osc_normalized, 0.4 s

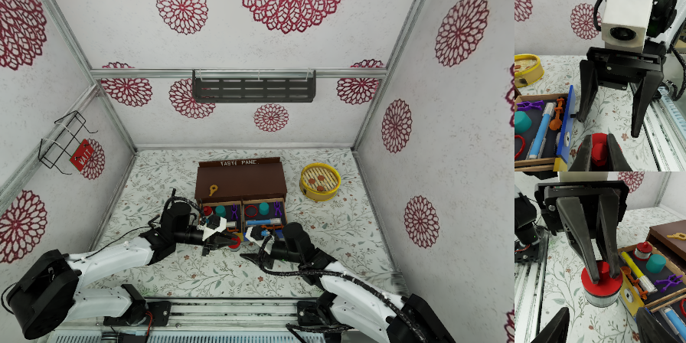R 165 -47 159, 26 90 -34, 96 -27 2, 60. L 177 -1 179, 0 -96 -28, -100 0 0, 14. Camera -139 -87 894, 64 1 -77, 0 -100 -1

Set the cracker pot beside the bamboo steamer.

[-0.004, -0.001, 0.001, 0.002, 0.008, -0.009, -0.31, 0.000, 0.000, 0.003, -0.003, -0.003, -0.002, 1.00]
